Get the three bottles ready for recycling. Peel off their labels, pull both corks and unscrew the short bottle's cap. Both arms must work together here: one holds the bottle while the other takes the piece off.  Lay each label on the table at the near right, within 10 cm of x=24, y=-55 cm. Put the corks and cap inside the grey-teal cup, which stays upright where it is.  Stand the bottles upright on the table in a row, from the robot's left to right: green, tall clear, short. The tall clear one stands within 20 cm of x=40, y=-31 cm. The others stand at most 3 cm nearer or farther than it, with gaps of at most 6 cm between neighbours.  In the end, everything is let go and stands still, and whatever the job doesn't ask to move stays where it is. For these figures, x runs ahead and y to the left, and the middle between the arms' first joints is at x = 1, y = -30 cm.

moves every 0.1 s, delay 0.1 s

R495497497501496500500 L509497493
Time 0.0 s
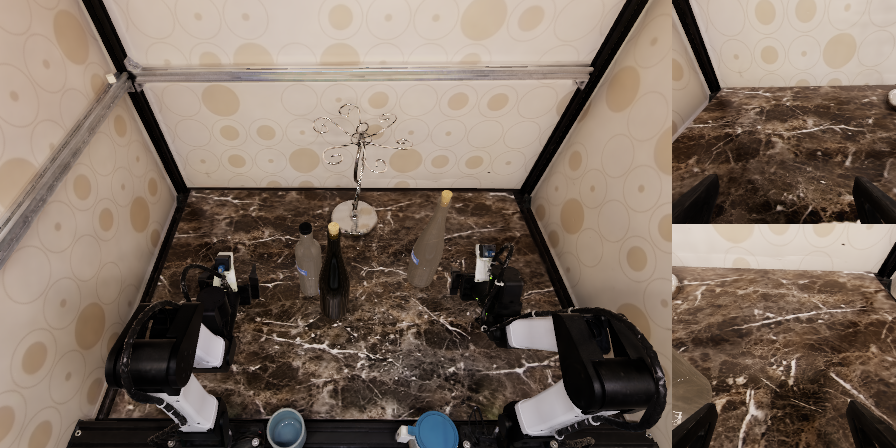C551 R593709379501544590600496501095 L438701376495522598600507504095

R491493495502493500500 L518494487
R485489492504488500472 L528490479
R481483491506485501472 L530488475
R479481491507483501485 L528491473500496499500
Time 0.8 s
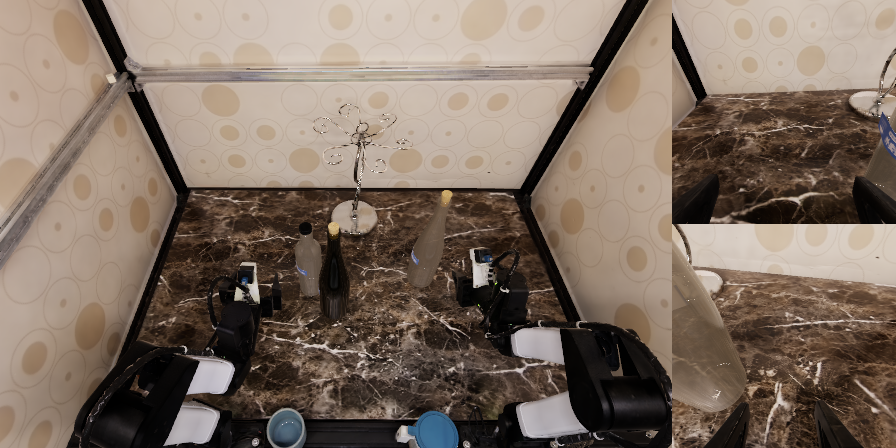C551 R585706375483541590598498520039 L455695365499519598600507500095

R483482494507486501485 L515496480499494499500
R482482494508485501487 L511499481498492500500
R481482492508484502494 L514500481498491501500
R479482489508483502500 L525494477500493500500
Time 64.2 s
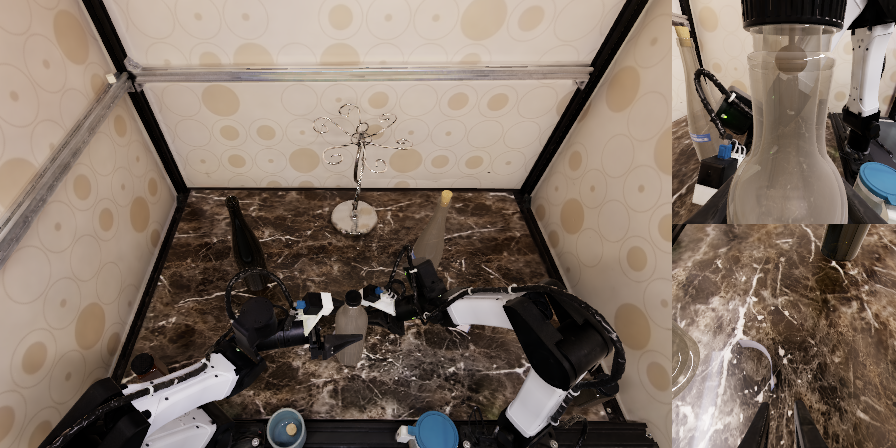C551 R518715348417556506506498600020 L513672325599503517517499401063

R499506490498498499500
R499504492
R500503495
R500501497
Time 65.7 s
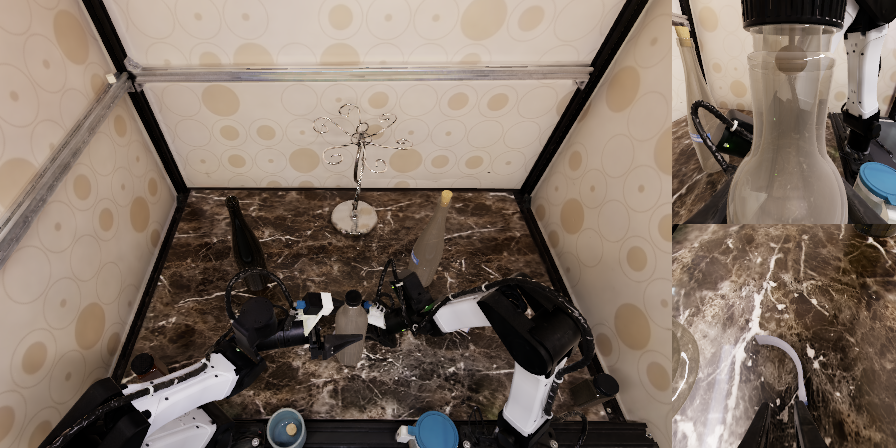C551 R513725342419559499501503600020 L513672325599503517517499401063

R484498515504503503500
R487494514504503503500
R491494513503503502500
R494494511502503502481
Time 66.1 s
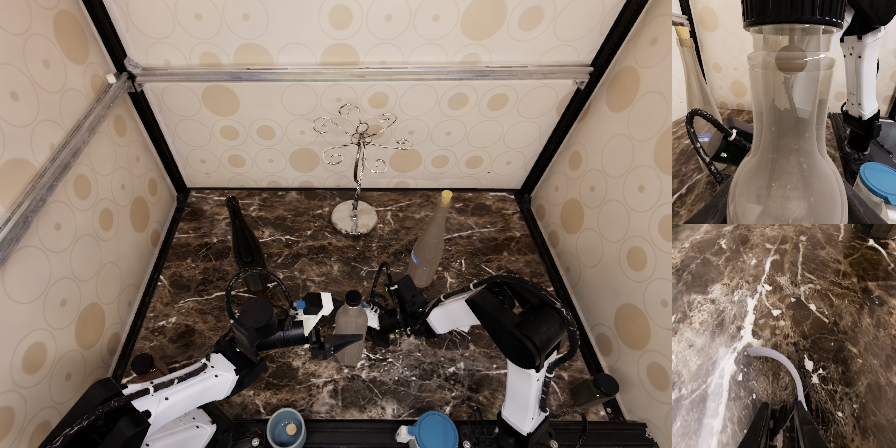C551 R510727343418558501502501600020 L513672325599503517517499401063

R495495510502503502481
R495494510502502502494
R495494509502502502500
R496495508
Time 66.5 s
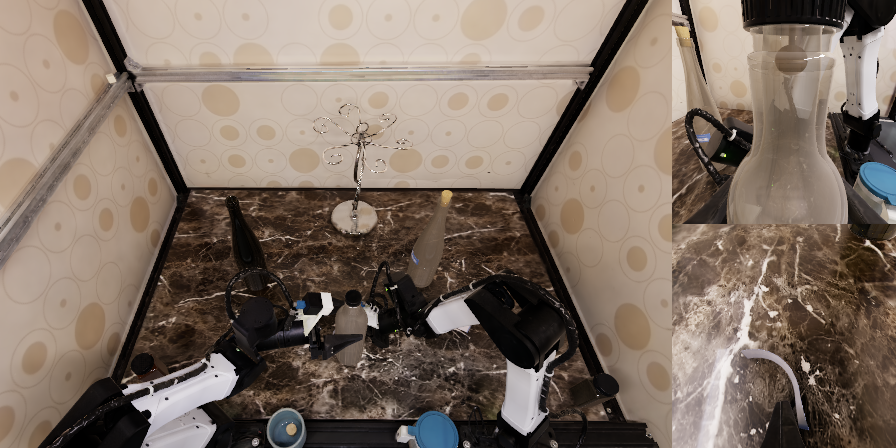C551 R509726344418557502503501600000 L513672325599503517517499401063

R497496506
R499498503
hold
R503494500
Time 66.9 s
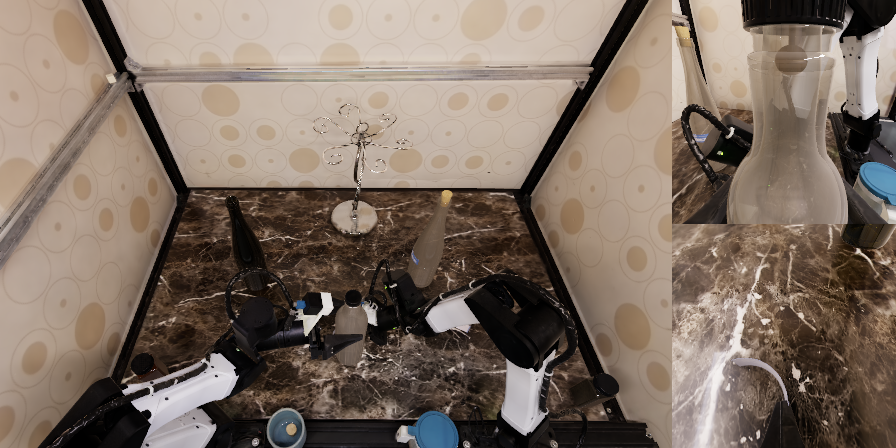C551 R509725345417556503504499600000 L513672325599503517517499401063

R506488500
R511479500
R515470500
R515466500
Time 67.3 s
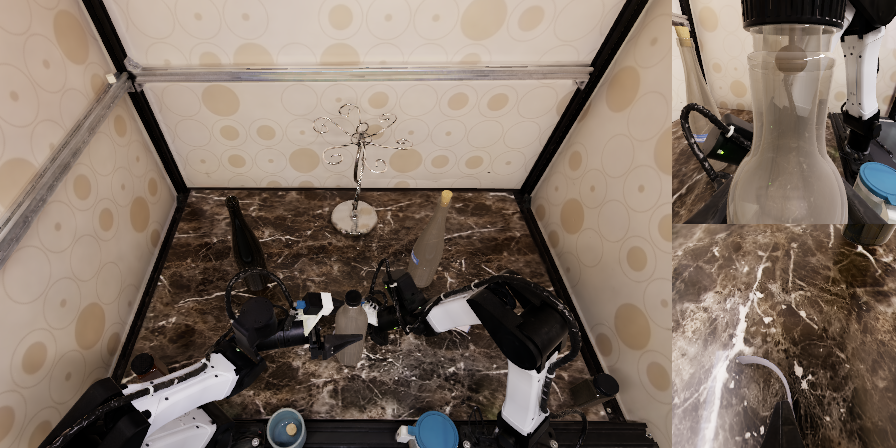C551 R510724345418557503504501600000 L513672325599503517517499401063

R515470498
R511482495
R507489494499497500500
R504492495
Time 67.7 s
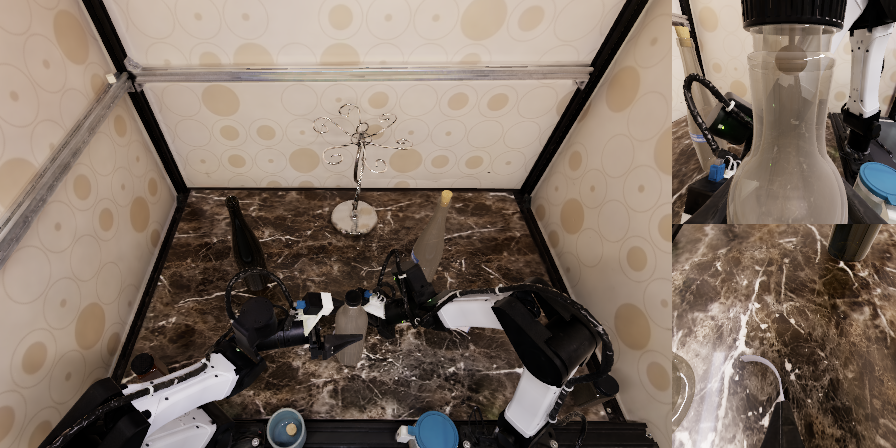C551 R513717346418557505506499600000 L513672325599503517517500401063

R503491496
R502490497
R502489498501498502500
R501490499
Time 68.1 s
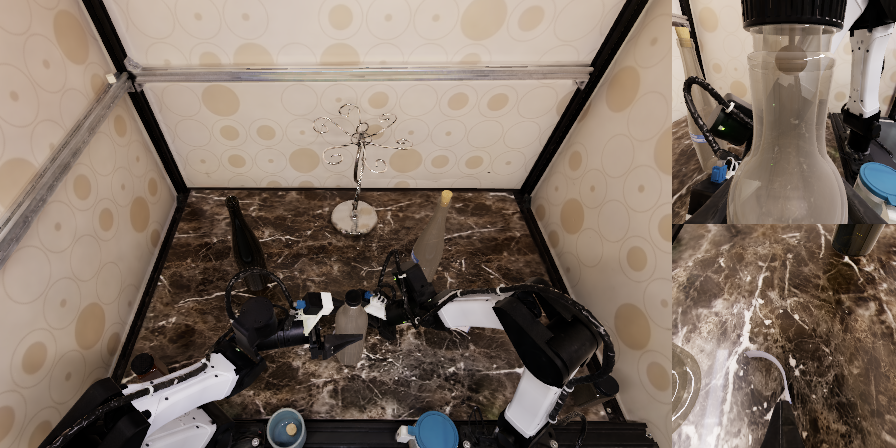C551 R513717345418558504505501600000 L513671325599502517517500401063

R501493499
R500497499
hold
hold
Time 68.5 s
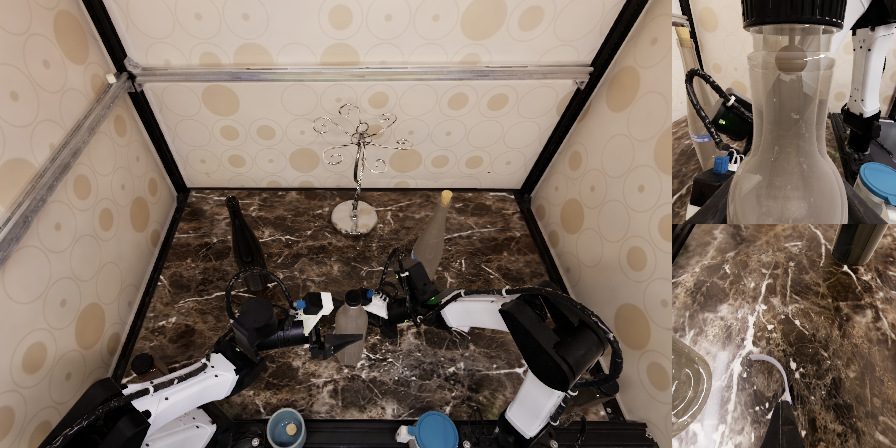C551 R514715345417556503504500600000 L513671325599502517517500401063

hold
hold
R498503501500498500514
R496506502500495500510
R494511503500492500519
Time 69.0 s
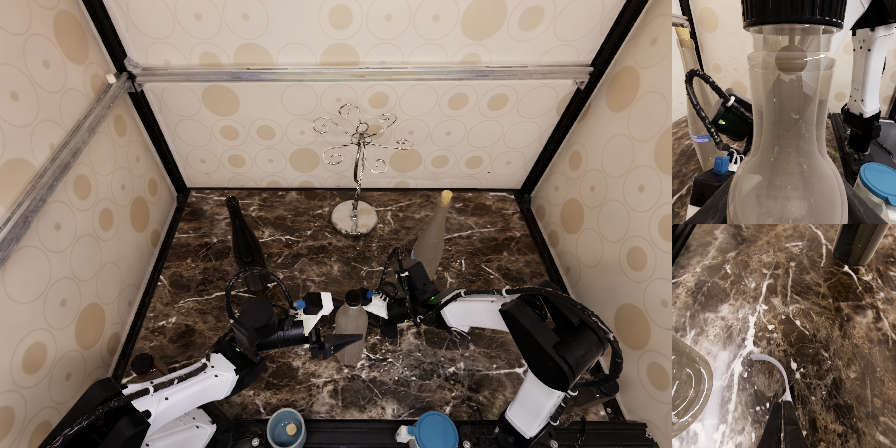C551 R513714345417556503503499600007 L513671325599502517517500401063

R494520502499490499510
R495528498497492498509
R495528495497494498500
R495523495497496498500
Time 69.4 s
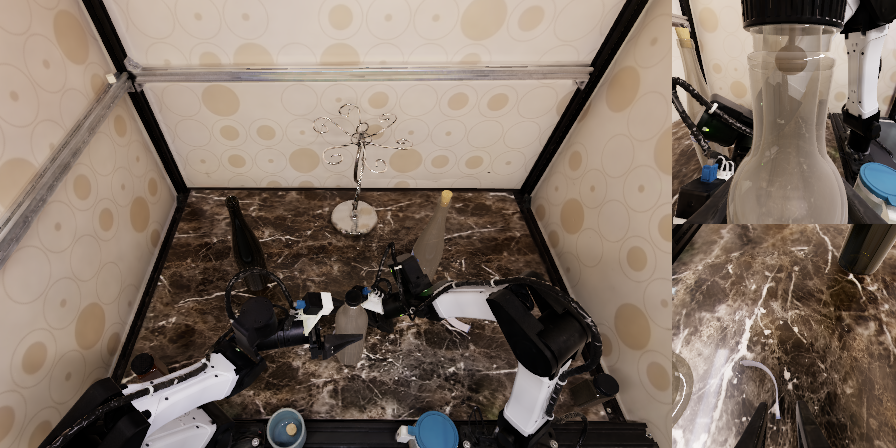C551 R511717347417555497495498600023 L513671325599502517517500401063

R494519496498498499500
R493516498
R493517497
R493518496
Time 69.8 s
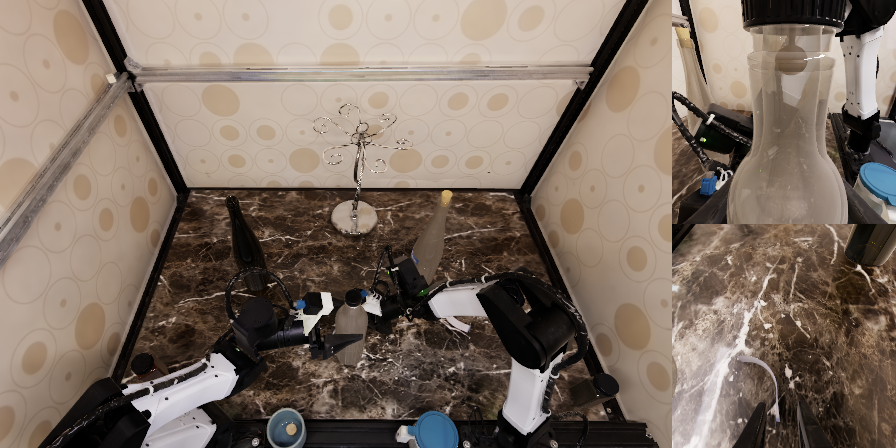C551 R510720347417556496494498600024 L513671325599502517517500401063

R492518495
R492518495
R493515496
R495514497
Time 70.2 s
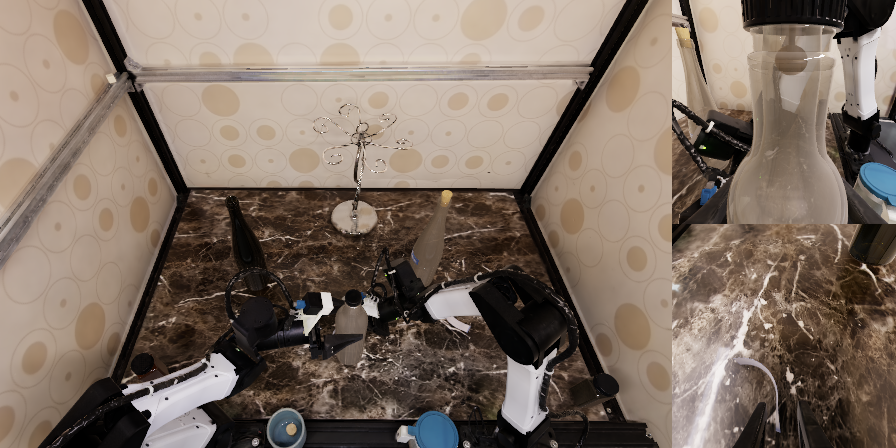C551 R509722347417555495493498600024 L513671325599502517517500401063

R497512497
R497511497
R498512496497500498500
R498512496497500498500
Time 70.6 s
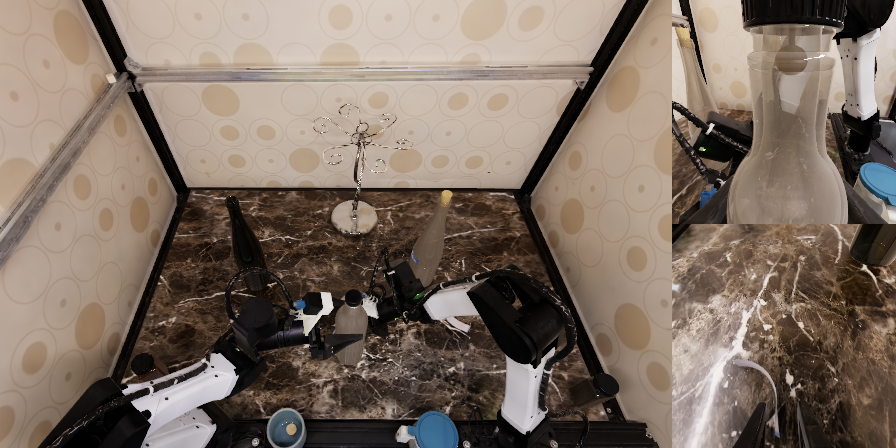C551 R508723347417555495493498600024 L513671325599502517517500401063

R498510497
R499506498
R499502500
hold
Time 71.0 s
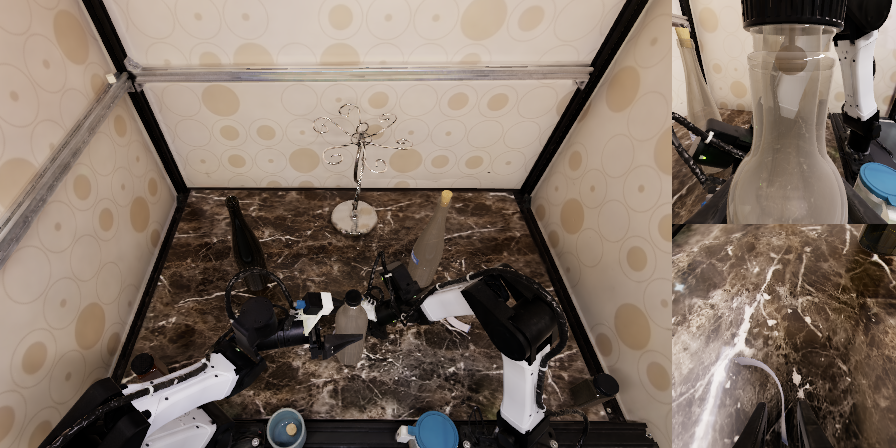C551 R508725346417556494493500600024 L513671325599502517517500401063

hold
hold
hold
hold
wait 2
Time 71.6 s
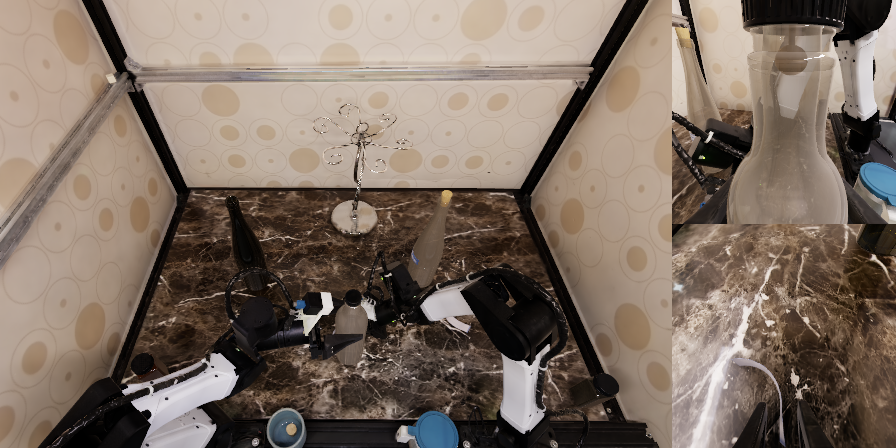C551 R508725346417556494493500600024 L513671325599502517517500401063

hold
R500501500
R500502500
R500502500500500500476
R500501500500500500476
R500500500501500500492
hold
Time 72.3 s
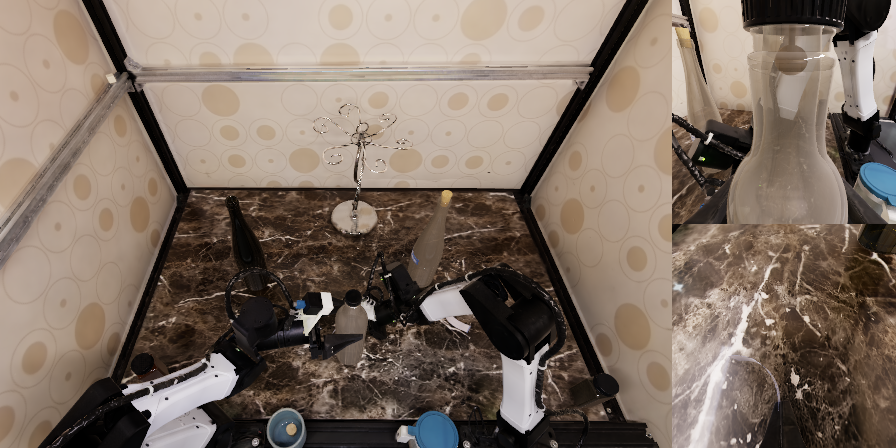C551 R508726346418556494493500600001 L513671325599502517517500401063

hold
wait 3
R501494499
R501488499
R508479499
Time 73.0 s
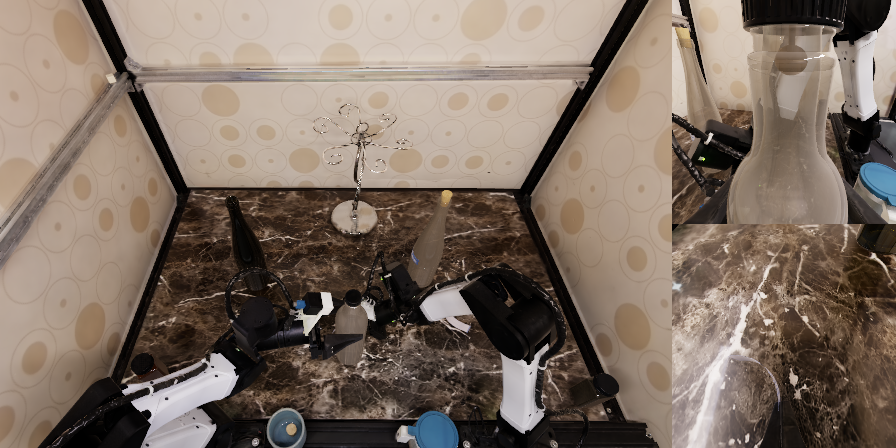C551 R508726347418556495493500600001 L513671325599502517517500401063

R514470500
R518465502
R521466502
R516478500
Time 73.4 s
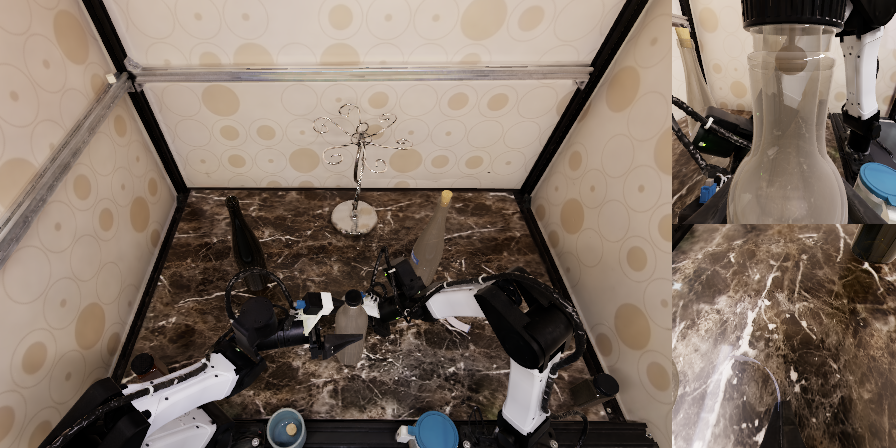C551 R510720347418557495494499600001 L513671325599502517517500401063

R510486497
R505491496498498501500
R503490497499498502500
R502489499500498503500
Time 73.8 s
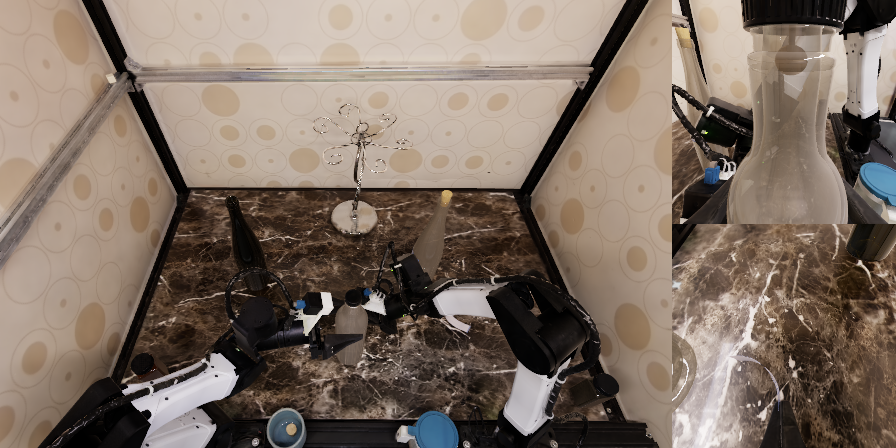C551 R513718346419558495494500600001 L513671325599502517517500401063

R501488500500498503500
R501488501501499503500
R500490501
R499494501
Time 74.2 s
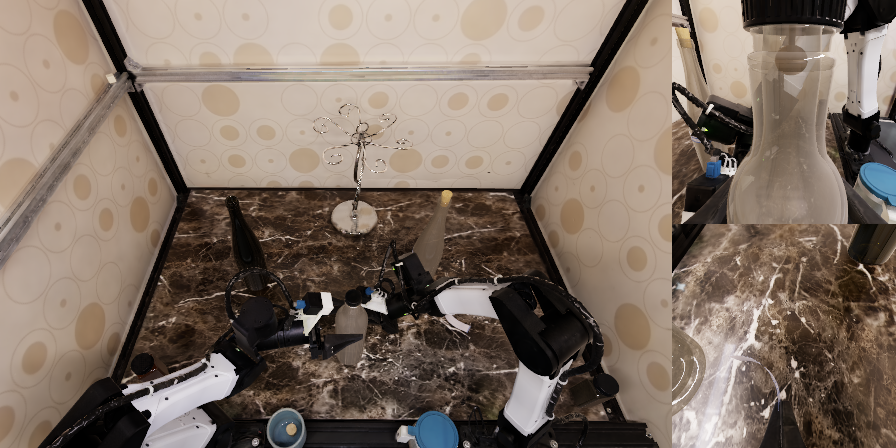C551 R514716346418557494493500600001 L513671325599502517517500401063

hold
hold
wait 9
R512499501500503497500
R524496502500506494500
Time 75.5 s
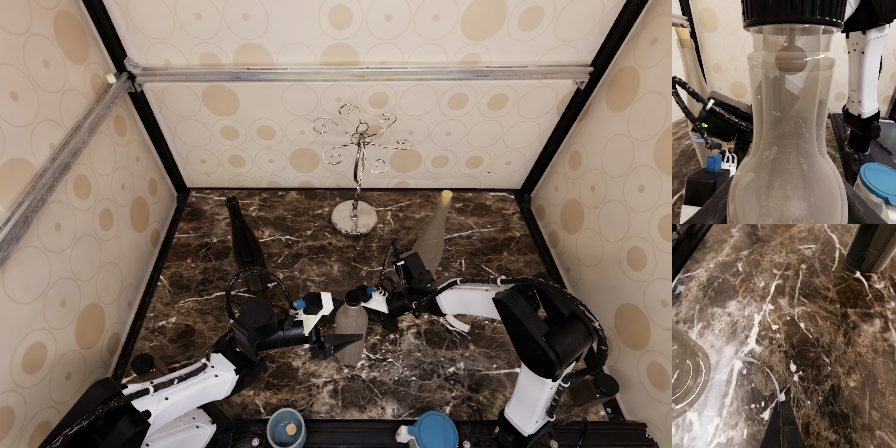C551 R513715346417556494493500600001 L513671325599502517517500401063

R538494501499509490500
R546492498500511487500
R550496494499511485500
R541503491497508487500
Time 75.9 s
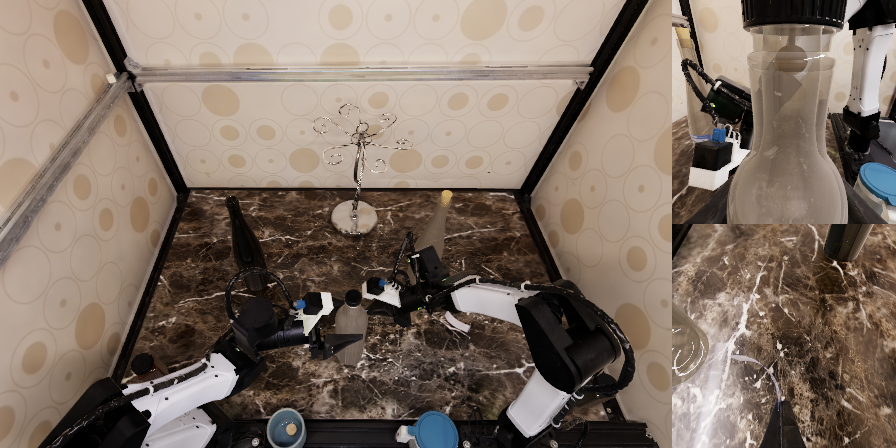C551 R523710349420560503502498600001 L513671325599502517517500401063

R542509488495508486500
R545512486495509485500
R551510485495510484500
R541507486496508487500
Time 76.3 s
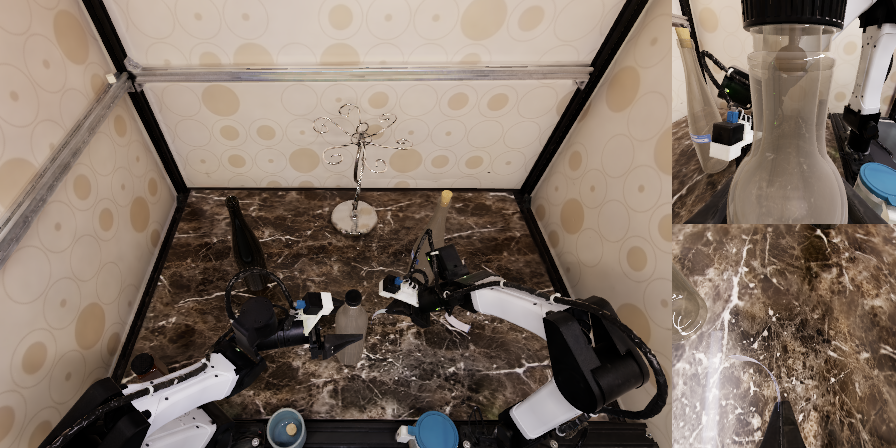C551 R535709349428568510512499599001 L513671325599502517517500401063

R541509485496508487500
R544514481494508486500
R550515480493510484500
R541512482494508487500
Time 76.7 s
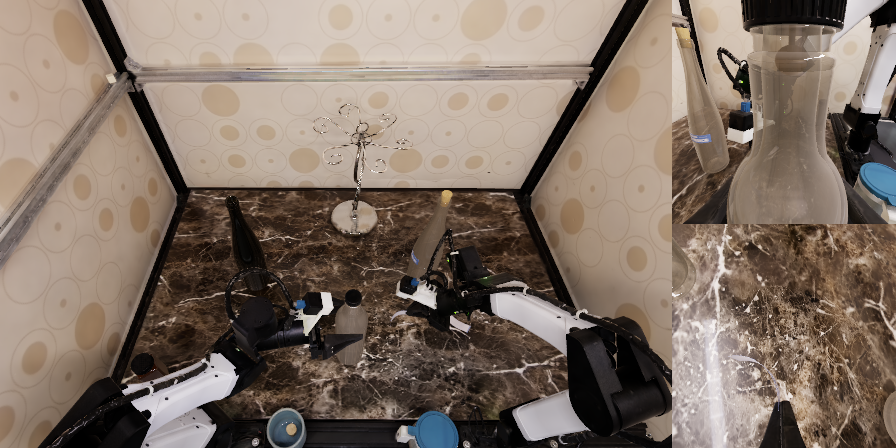C551 R547709348436575516522499597001 L513671325599502517517500401063

R539514480494507487500
R542517477493507487500
R548518475493509486500
R538515477494507488500
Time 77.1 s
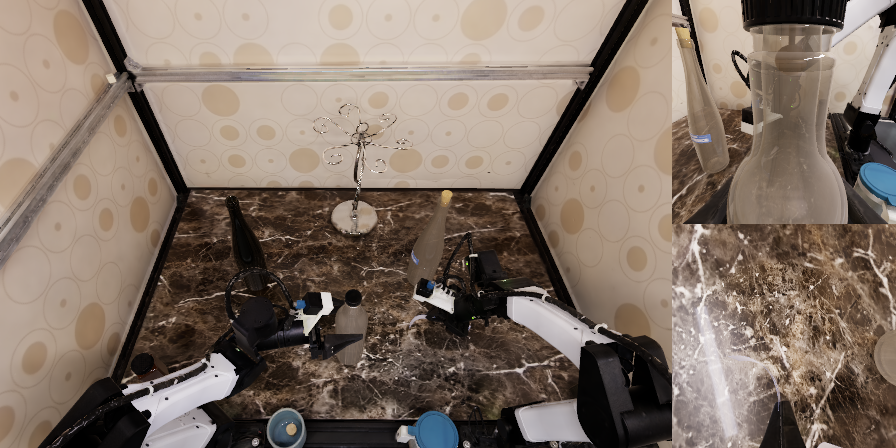C551 R559711345445582519532499595001 L513671325599502517517500401063

R535519477493506488500
R536524476493506488500
R529523478493505490500
R519520482495502492500
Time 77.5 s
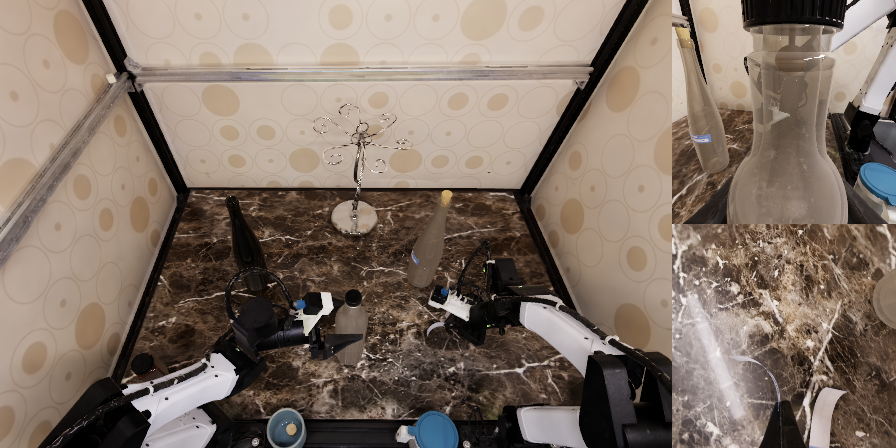C551 R570715342455587520541500591001 L513671325599502517517500401063

R509517487497499495500
R505514489497499496500
R504511490497499497500
R503509491497499497524
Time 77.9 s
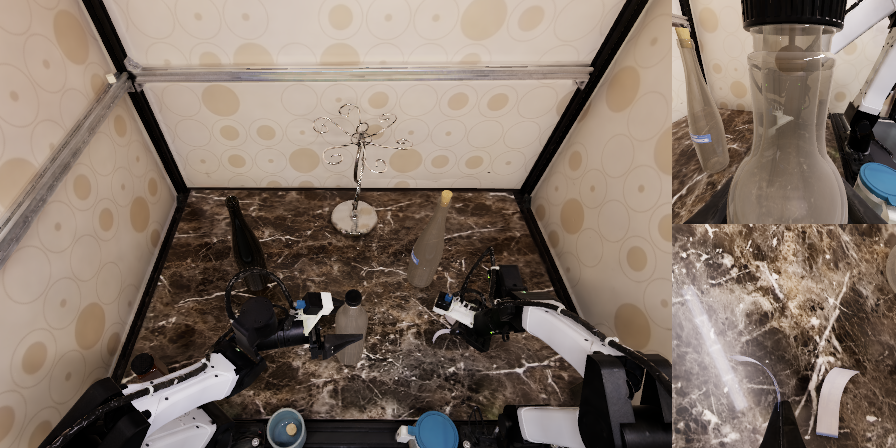C551 R573718340458589520542499591001 L513671325599502517517500401063

R503508491497499498524
R503508491497499498516
R503508490497500498500
R503508491497500498500
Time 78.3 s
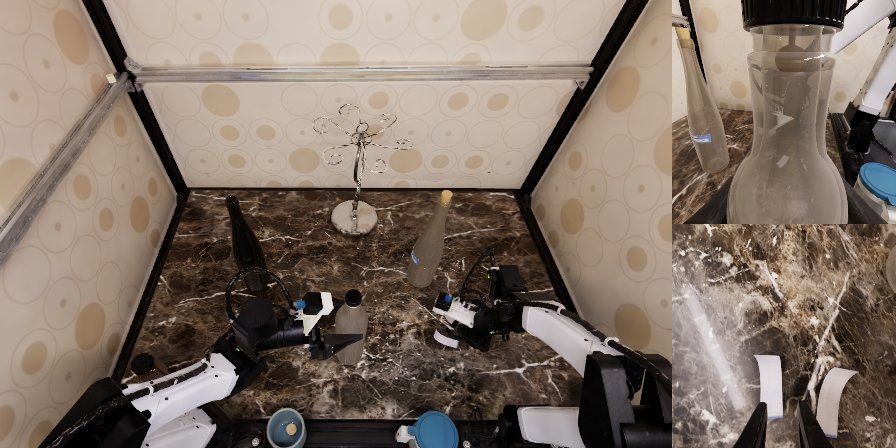C551 R573718340458589520541499591024 L513671325599502517517500401063

R502505494498500498500
R502493497 L499501502502497500490
R502484498 L499503504504494501490
R499469498499501500500 L498504507507489502490
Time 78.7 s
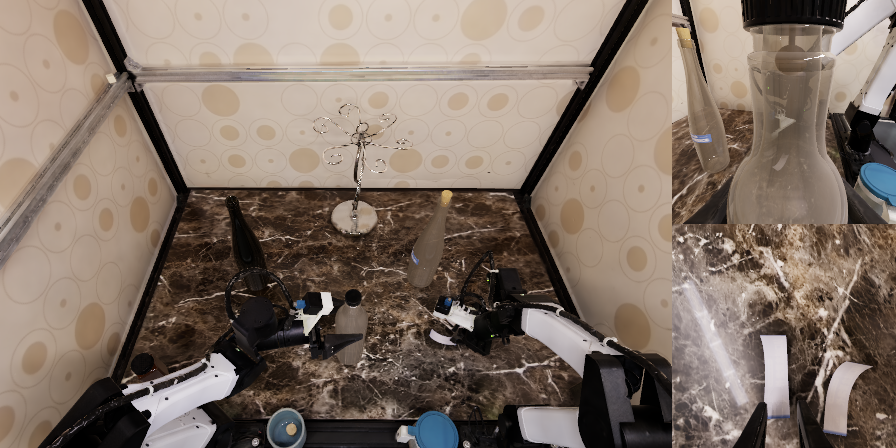C551 R574720338460590517541501591024 L513671326598502518518500402063

R497455500500503501500 L497506508510486503490
R495455500500504502500 L496507508510486503490
R490457495497507502506 L494510509509485504490
R484459489493510503506 L494511510509485504490
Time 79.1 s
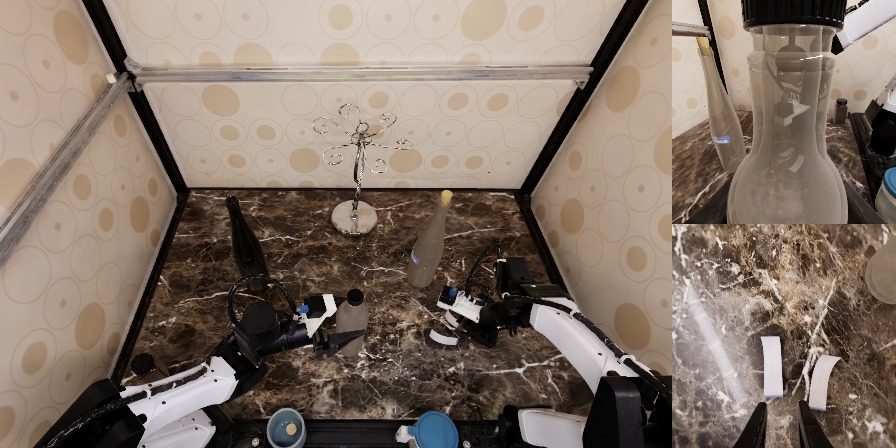C551 R574709339460589520543499590025 L514671328596502529528508404063

R480456488493512503500 L493509509510484504490
R486464491495512503500 L493506507509488503490
R485465492494514503516 L493505508509487504490
R483465491493516504516 L493504508510487504490
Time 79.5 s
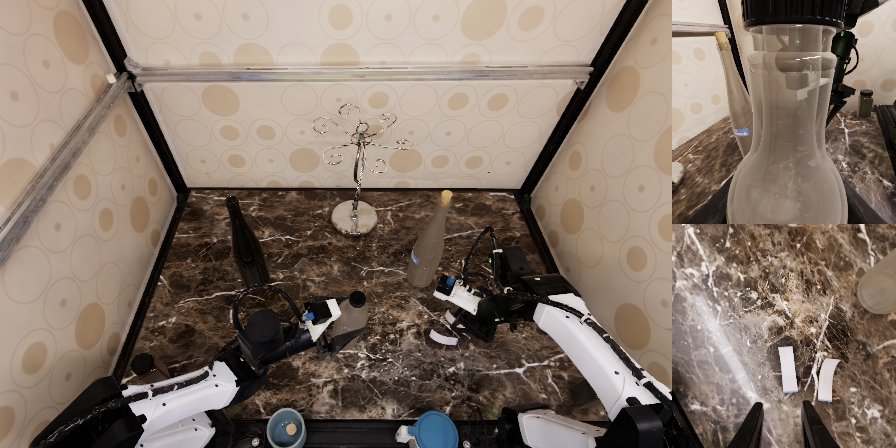C551 R569698337460590519549503587033 L513674330591504541540515409063

R478458492493517504508 L494504508510486504490
R484465495495515504500 L493504506508488503490
R483465494494517504500 L493506508509487504490
R481465493493519504500 L492508509509485506490
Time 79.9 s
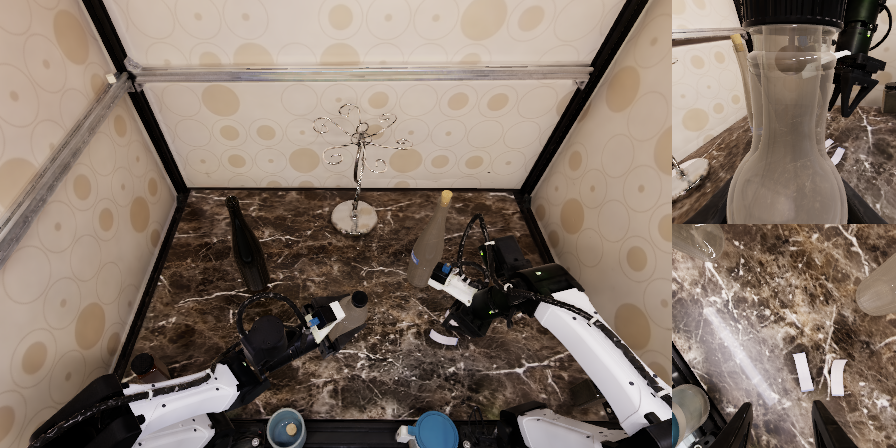C551 R563688336460590519559509580044 L513674332586503551549523416063

R477461493494519505500 L493509509509485507490
R475460494493522506500 L491508510510483507490
R475463494491524506500 L490508512511482508490
R477469495492522505500 L490507511510483507490
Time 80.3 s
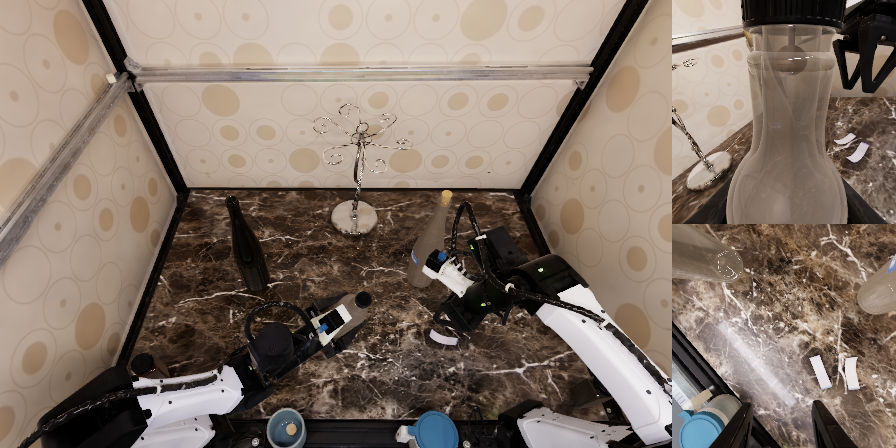C551 R555677334459589521569516570044 L513676334579504562557532425063

R476470496492524505500 L489506512510482508490
R475469496491526505500 L489505513510481508490
R478473498493523505500 L490503511509484507490
R476472499493524506500 L490500510508485506490
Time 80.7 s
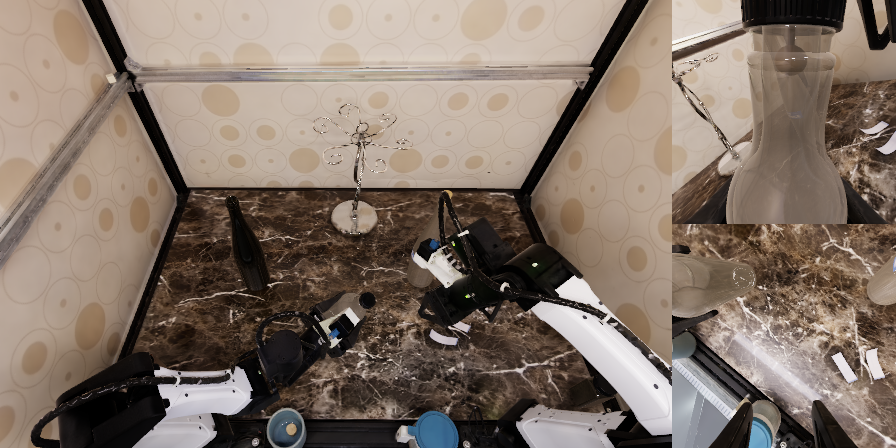C551 R547669332459589521580523556044 L512680337568506573564543437063

R475472497492526506500 L491496509508487505490
R479476498494521506500 L494494506507490503490
R476475499494524507500 L496494504505494502490
R475474498493526506500 L497494503504496500490
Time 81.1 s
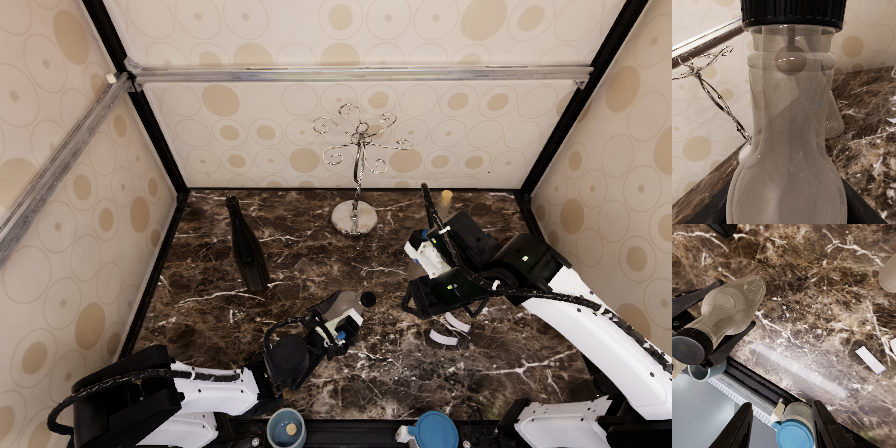C551 R539662331459589522587531538044 L511681339559505580568550446063

R478477499495521506500 L498494501503498500490
R476477500494523507500 L499495500
R479480499493524506500 L500496500
R478480500495520506500 L500496500
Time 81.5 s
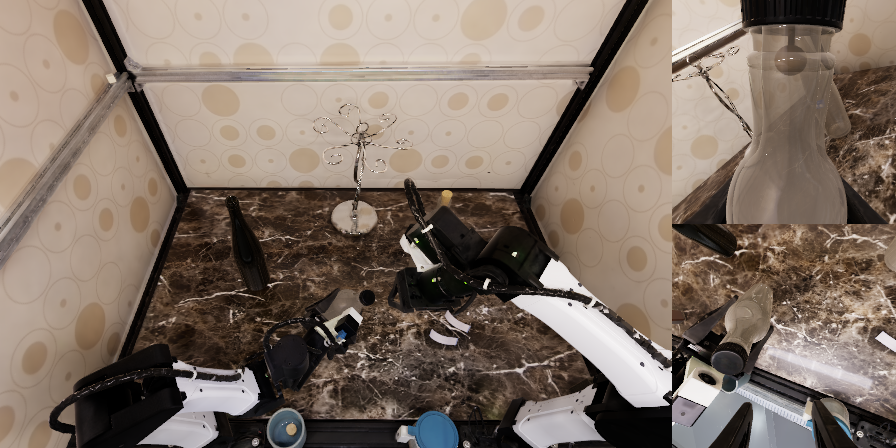C551 R532657330460589523591536519044 L510680340557504582569551449063

R479486501496519506500 L501497499
R483491502496518505500 L501498499
R481492503497516505500
R483492504499513504500
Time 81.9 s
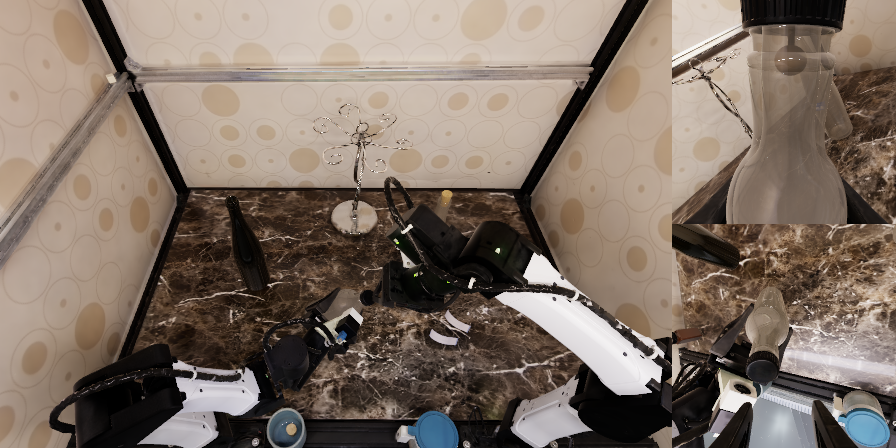C551 R525654329461589524592540503044 L510679339557503582569552450063

R488495505500510504500
R491497505501507503500
R492498506502505503500
R490500506503504503500
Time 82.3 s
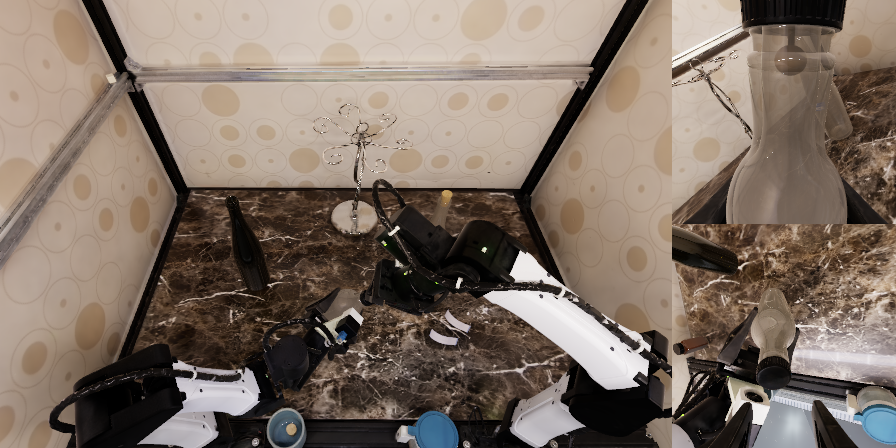C551 R523655329462589525591541494044 L510679339557503582569552450063

R489503506503503503500
R488505506502503502500
R490501505502503503500
R491498505503502503500
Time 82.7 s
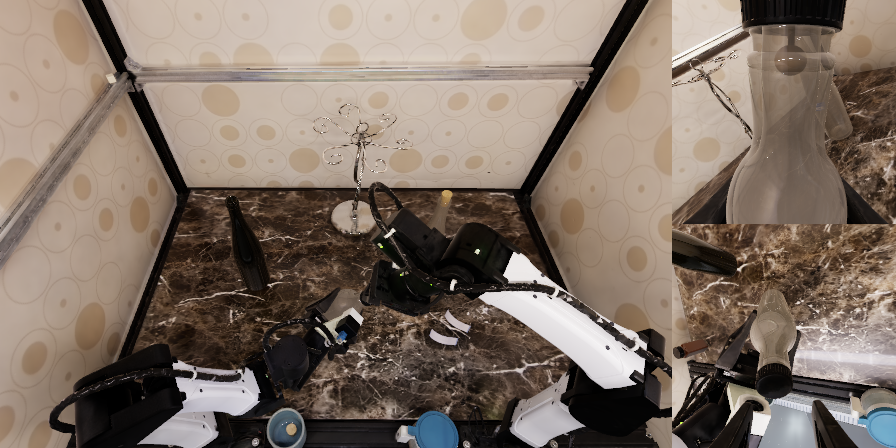C551 R522657330462589525591541493044 L510679339557503582569552450063

R493497504503502503500
R494497503503502502500
R494496503503501502500
R494496503503501502500
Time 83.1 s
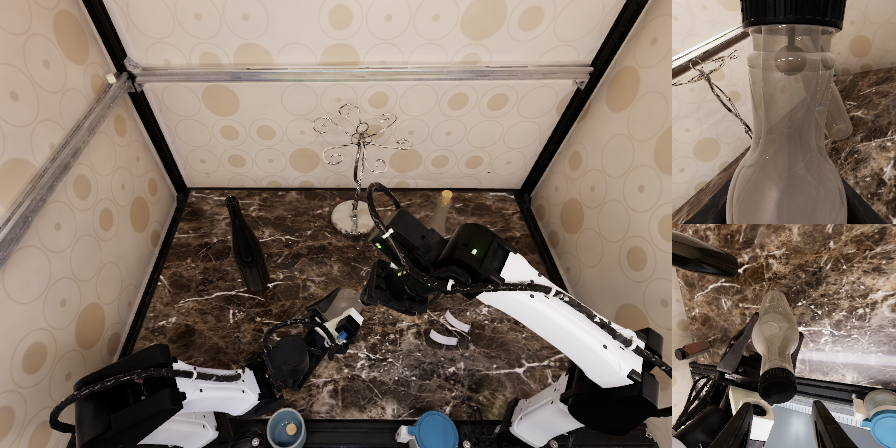C551 R521657331462589526591542492044 L510679339557503582569552450063

R495496503502501502500
R497497502
R498498502
hold
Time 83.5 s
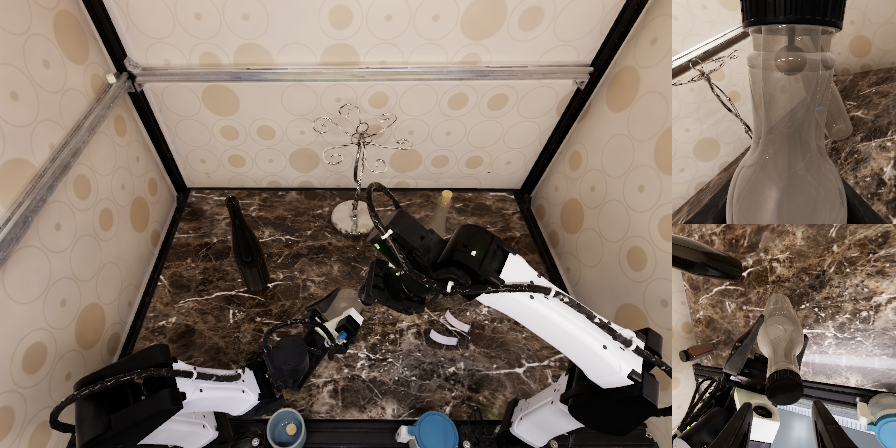C551 R520656331461588528590543492044 L510679339557503582569552450063

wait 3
R499502501
R498505501
R498509503
R498513503
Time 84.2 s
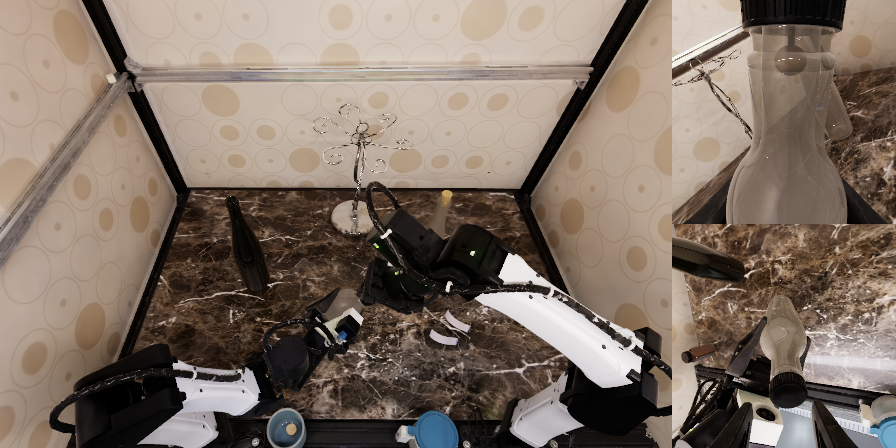C551 R519657332460587528590544492044 L510679339557503582569552450063

R499514503500500499494
R499511503500500500494
R500507503
R501504502
